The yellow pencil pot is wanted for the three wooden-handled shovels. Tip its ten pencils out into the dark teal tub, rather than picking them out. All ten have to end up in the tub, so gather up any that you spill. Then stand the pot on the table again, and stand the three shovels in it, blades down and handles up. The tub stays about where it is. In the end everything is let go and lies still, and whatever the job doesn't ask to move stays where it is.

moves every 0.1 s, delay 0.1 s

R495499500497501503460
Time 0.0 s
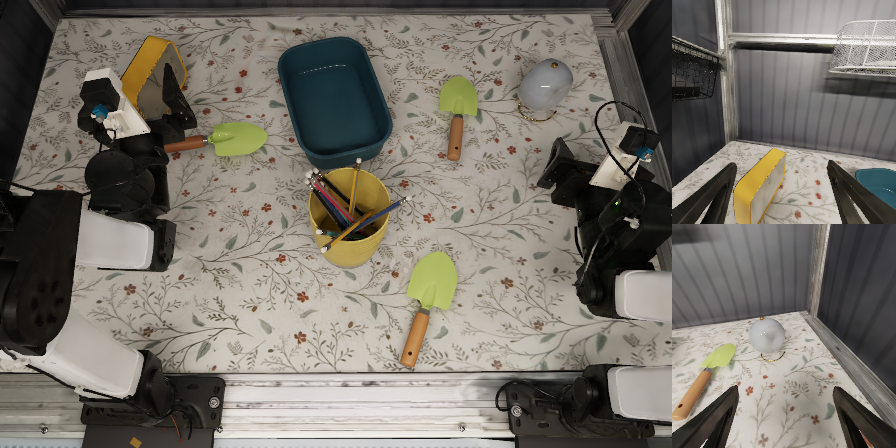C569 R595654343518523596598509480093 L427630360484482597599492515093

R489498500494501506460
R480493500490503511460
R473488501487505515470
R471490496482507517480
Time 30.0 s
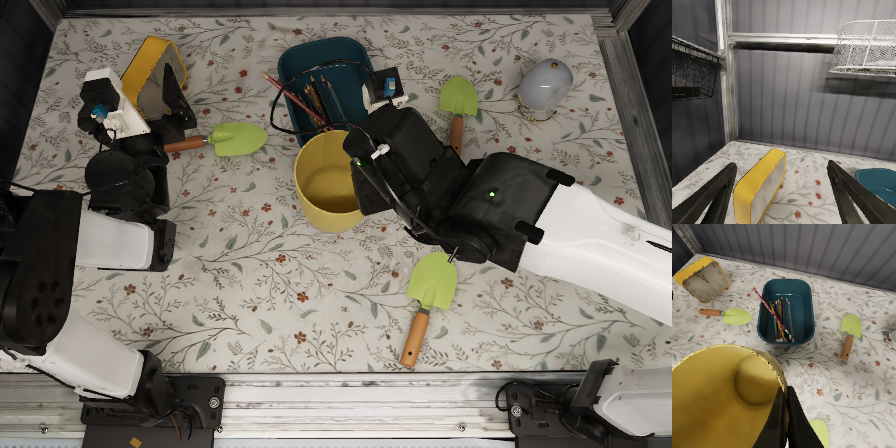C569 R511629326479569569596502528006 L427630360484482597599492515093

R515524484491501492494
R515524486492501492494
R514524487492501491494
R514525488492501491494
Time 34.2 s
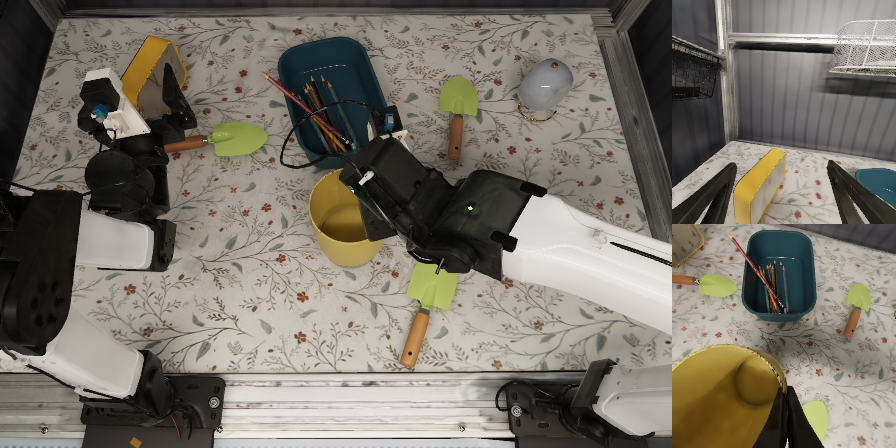C569 R515643320486578560597498526006 L427630360484482597599492515093

R501509498
R501509498
R502508498
R502508497
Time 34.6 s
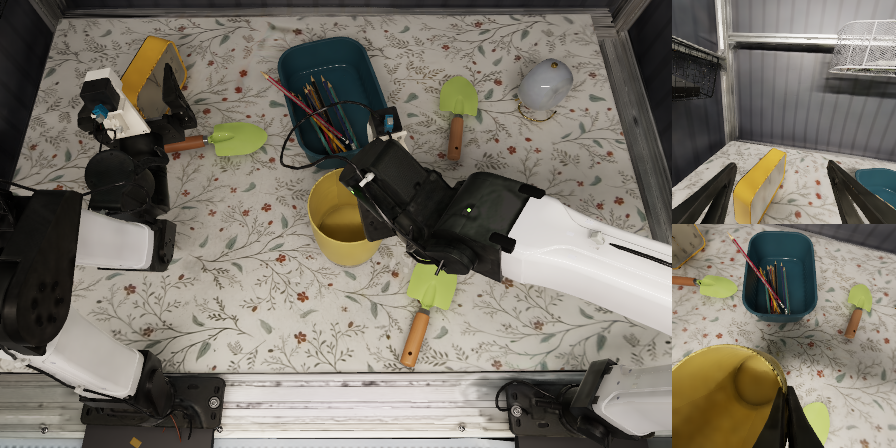C569 R514643321485578561597498526006 L427630360484482597599492515093

R502508497
R503508497
R502507497
R501505498
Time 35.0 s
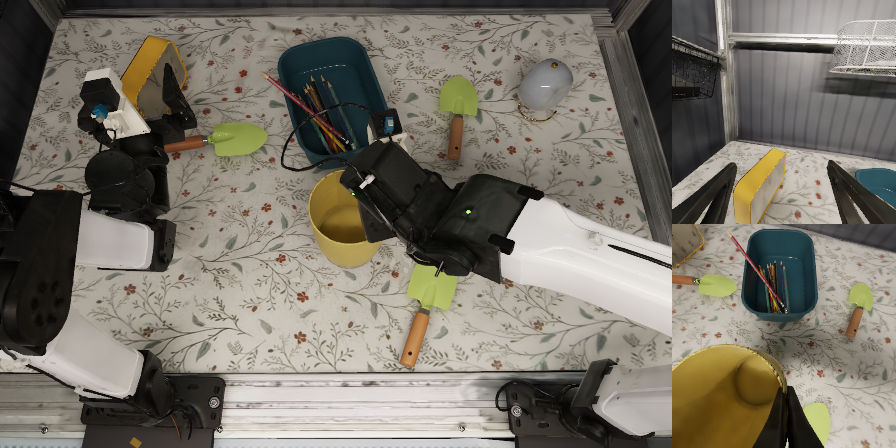C569 R514644320485578561597499526006 L427630360484482597599492515093

R502504498
R502504498
R502504498
R502504498
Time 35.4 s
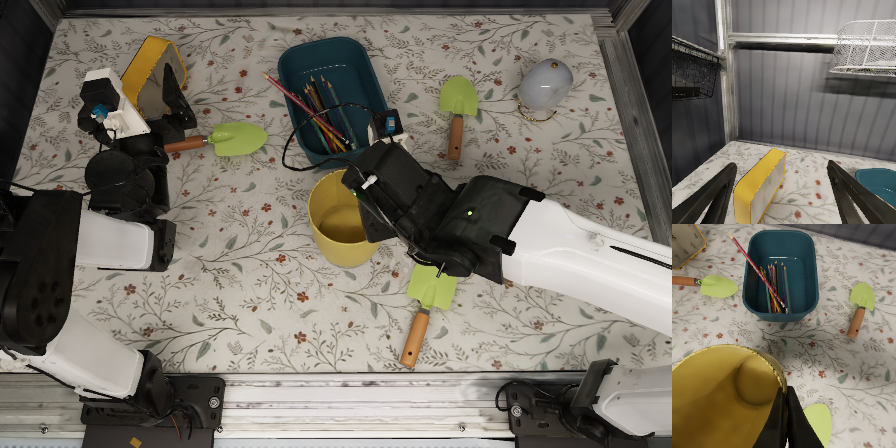C569 R514644320484578561597500526006 L427630360484482597599492515093

R502503498
R502503498498499499528 L506502504497498498460
R501503498498499499528 L511504508495496496460
R501503498499499498521 L521507515490493492460
R502502499 L528508519486490489472
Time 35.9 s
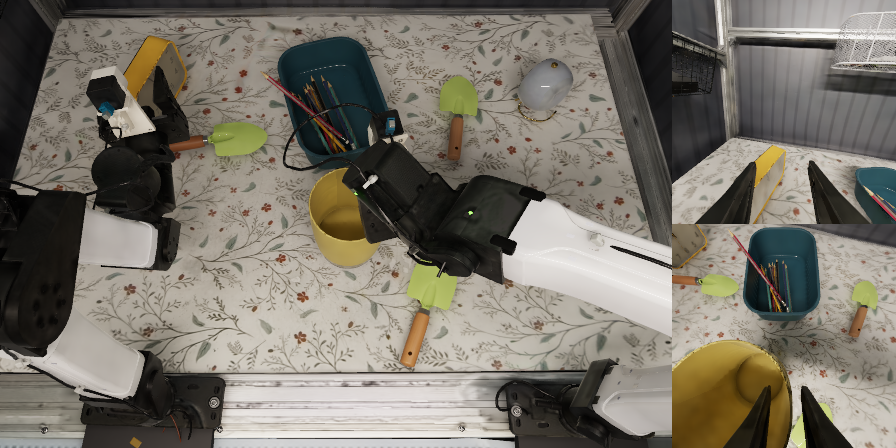C569 R514645320483578560597501526032 L429631362482485597598491517050

R503495499 L530511519483486487481
R503488499 L528516517480484486495
R502474500 L525523514478481486500
R500460501501501500500 L524527512477480487500
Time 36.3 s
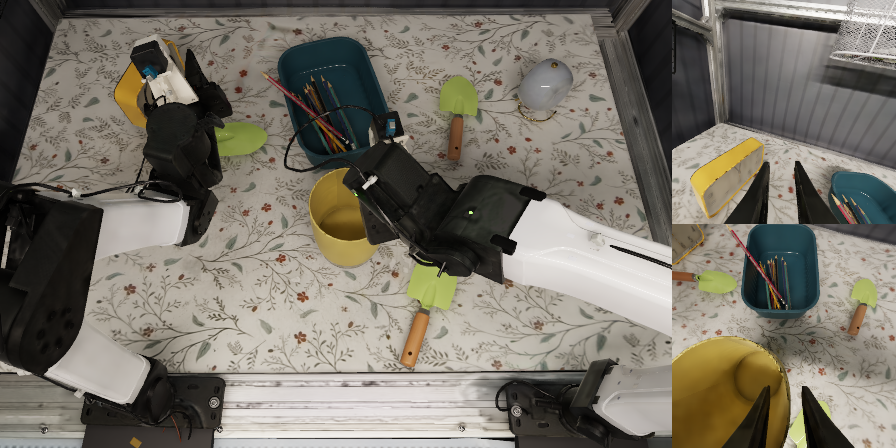C569 R515644320485579559597499526033 L443631369475500597595481525027

R499464502 L512525505481484492500
R516474500500507499500 L514532503480484493500
R534483498498514497500 L518538502478484493500
R532486499499514497500 L516531502483486495500
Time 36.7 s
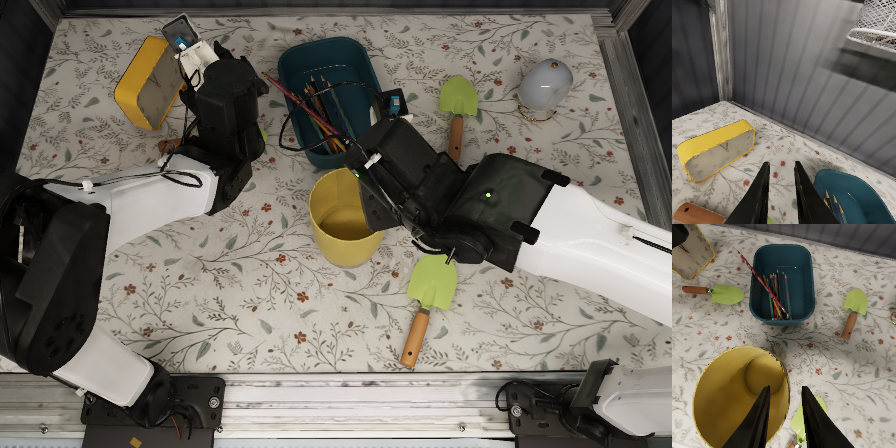C569 R515636320484579559597501524033 L452633373464517592588475540027

R538484502500515497500 L519527499484488495500
R542484502500514497500 L513529495484487496500
R549485503500515497500 L518527499484486495500
R553486502500515496500 L520527497484486495500
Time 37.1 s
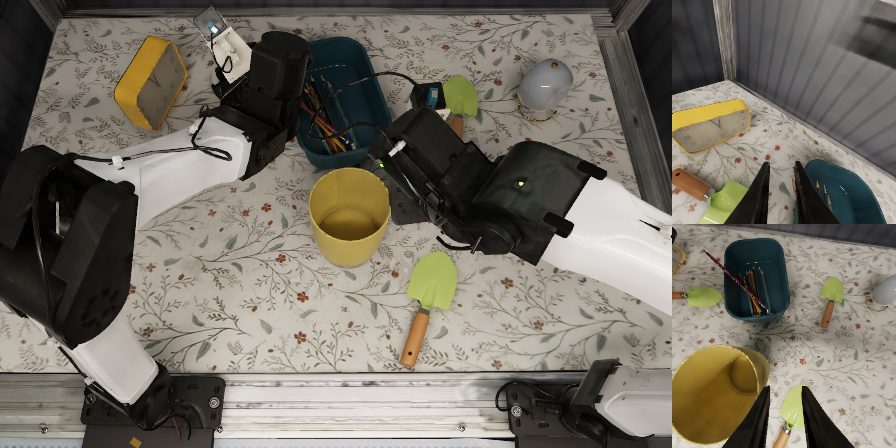C569 R526633320494581559599500511033 L460638377457532585582473551027

R553490500499514495500 L519529493484485496500
R554496498498514494500 L516530490483485497500
R539500497498510494500 L505525488486488500500
R538500496498510494500 L500524486486488500500
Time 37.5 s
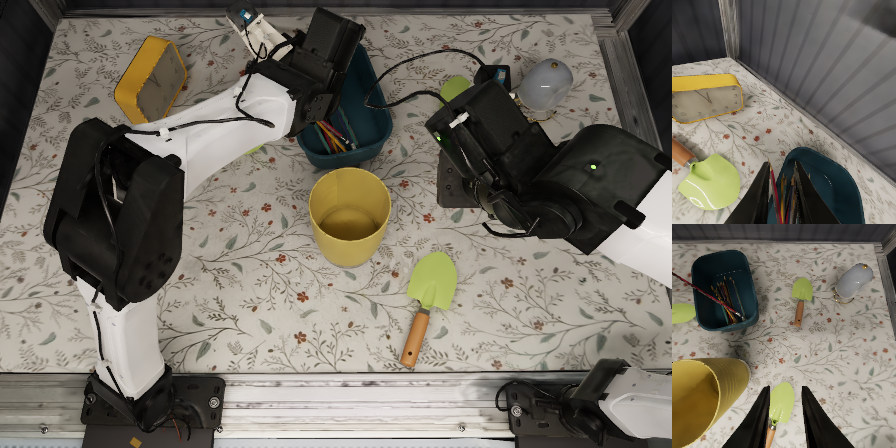C569 R541629322502581559600500496033 L471642380453545576573471562027

R540498497498510494500 L499523486486487500500
R550497497497512494500 L505522491486486498500
R539497497498509495500 L503520489488489500500
R537498495498508495500 L497521485488491502500
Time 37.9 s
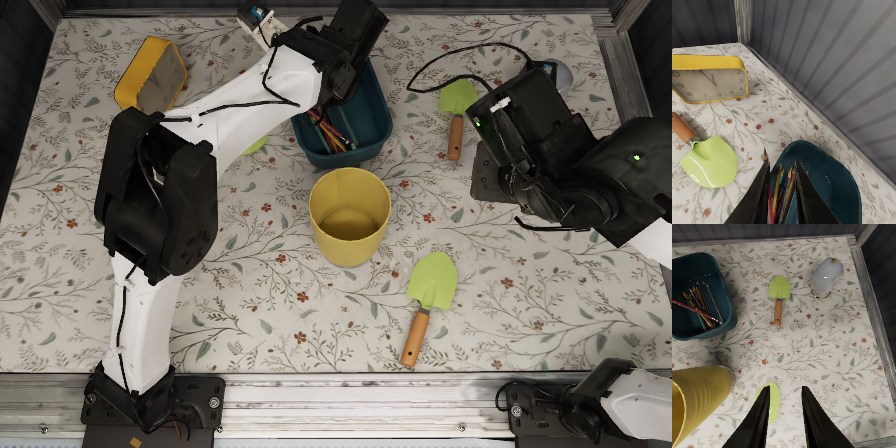C569 R553628322511582557599498485033 L474645381448553567564472572027

R539499494497508494500 L492519483488492503500
R547499494496511493500 L492516488489493501500
R536498495497508494500 L493513490491495502500
R535498494497507494500 L493512490492496503500
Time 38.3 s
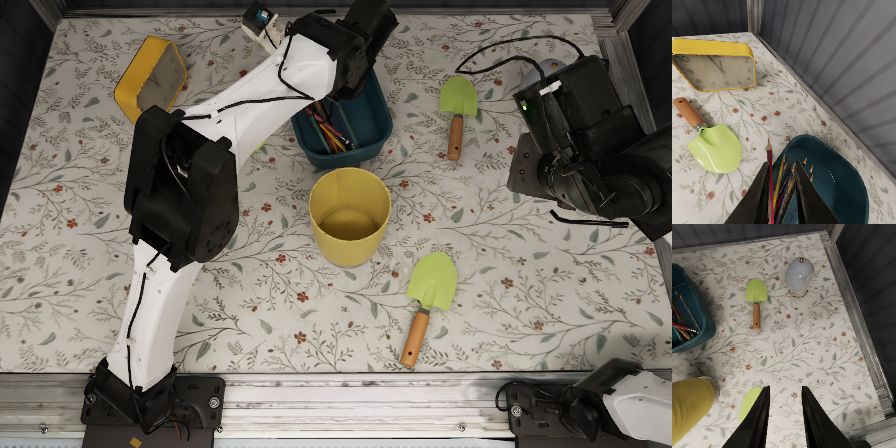C569 R564627322518582554596496474033 L475648379445558560559475577027

R538499493496508494500 L493510491493498504500
R547498493496510494500 L494509493494498504500
R535499493496507495500 L494509493495499504500
R532499492496506495500 L495508494495499504500
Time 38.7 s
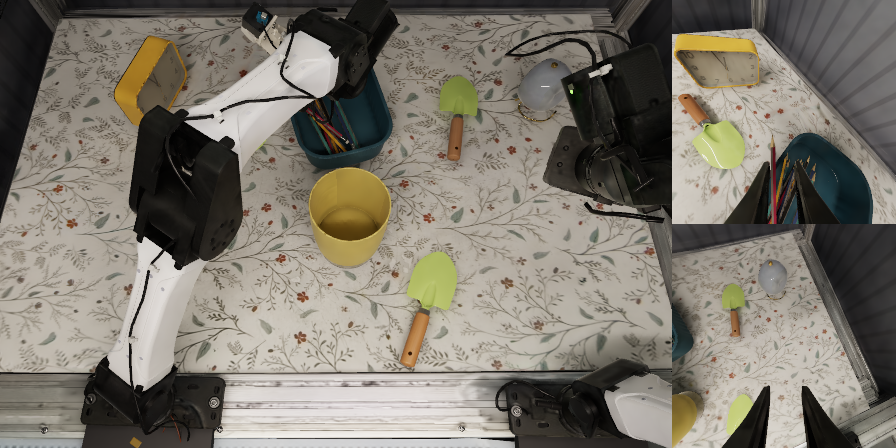C569 R576626321526582550593494463033 L474649378445560558557477579027

R530500492495505495500 L496507495496499503500
R532500492495506495500 L497506497497499503500
R529499492496506496500 L498502498
R522499493496504496500 L499498500
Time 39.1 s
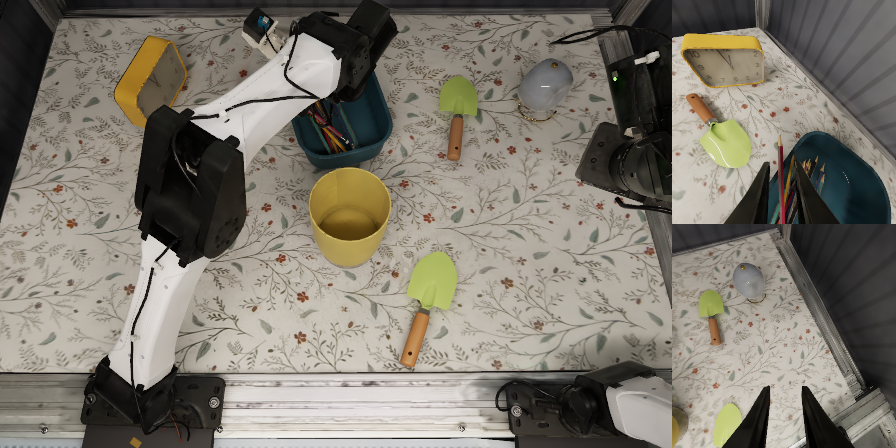C569 R586625320532582546589490455033 L474652377442561555557482580027

R518499494497503497500 L499496501
R515499495497502497500 L500497501
R513499495497501497500 L500497501
R511499495497501498500 L500497501
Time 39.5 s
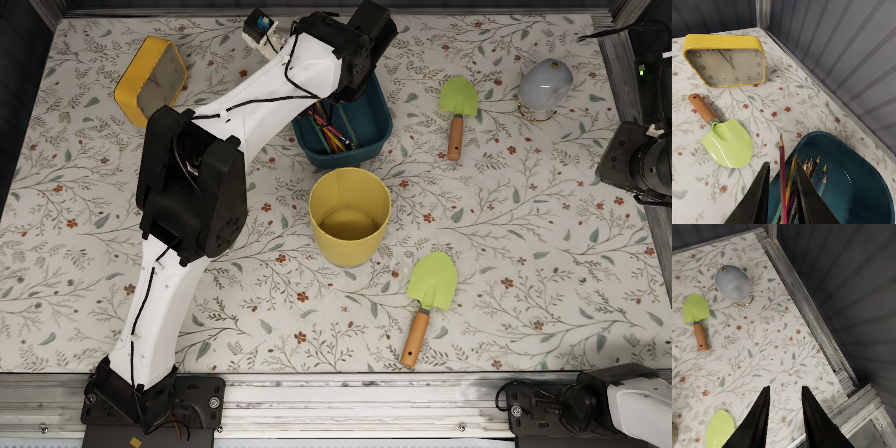C569 R592625319536582544586488451033 L473652376442561554557483580027

R511499496497501498500 L499498501
R510499496497501498500 L499498501
R510498496498501498500 L500498501
R506498497 L500498501
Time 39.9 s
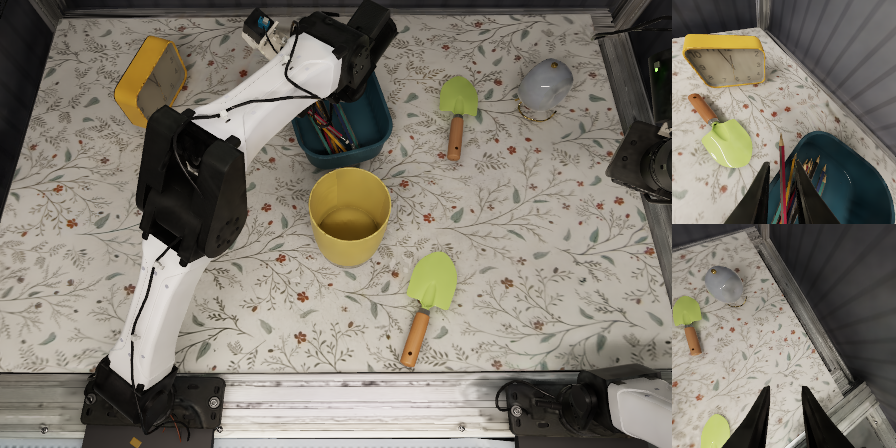C569 R595625319538582542585487449033 L473652376442561554557483580027

R504498497 L500498501
R502498498 L500498501
R501499498
R501499498
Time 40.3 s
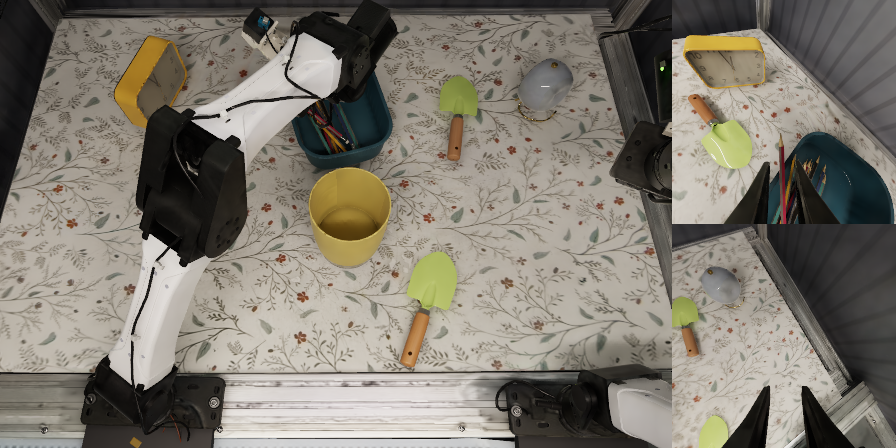C569 R596625318539582541585487448033 L473651377442560555557482580027

R501499498
R501499498
R501499498
R501498499
R501498500
R501498501
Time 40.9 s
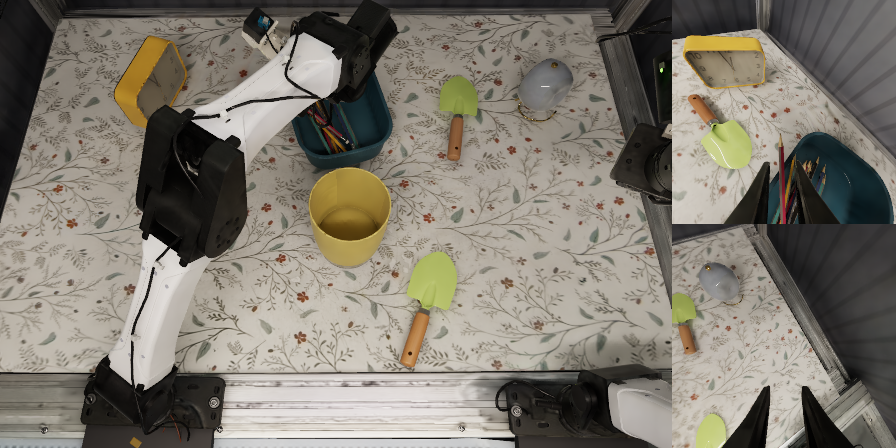C569 R596625317539583540585485449033 L473651377442560555557482580027

R501498501
R501497501
R501497501
R501498501
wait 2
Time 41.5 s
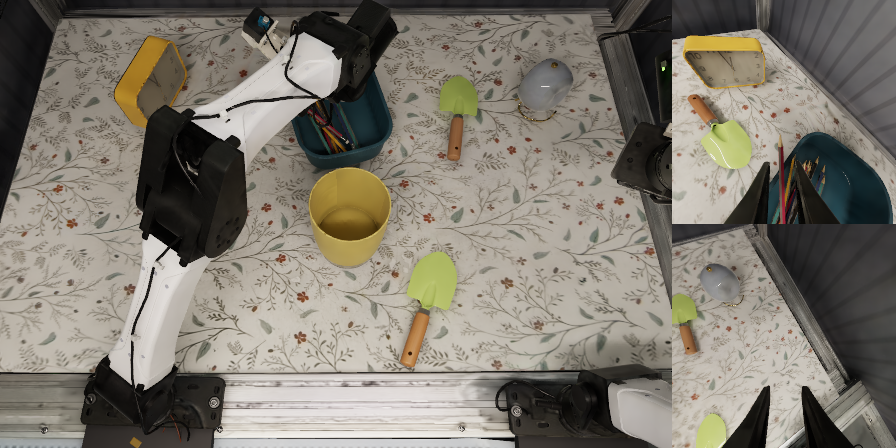C569 R596625318539583541585485449033 L473651377442560555557482580027

hold
L499503501
L498505503
L496512505500500499500
L494516505
L492518504
L492517503
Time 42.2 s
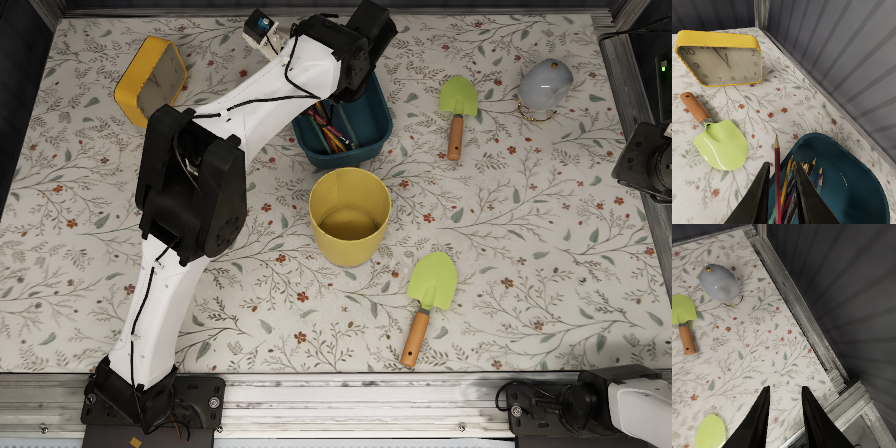C569 R596625318539583541585485449033 L473653378443560556557480580027

L493516503
L494516503
L494516502
L495514501
